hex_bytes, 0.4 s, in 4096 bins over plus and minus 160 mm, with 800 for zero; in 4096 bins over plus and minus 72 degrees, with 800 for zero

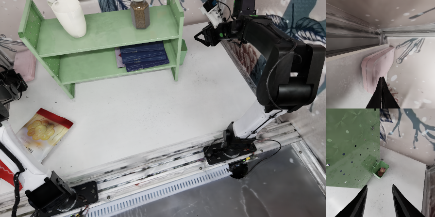R 157 490 625, -62 55 56, 68 1 74, 50. L -677 668 555, -35 46 82, -17 -89 43, 3. Camera 714, 0 87 49, 100 0 0

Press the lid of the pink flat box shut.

80080080080080080074A8008008008067F9800F79
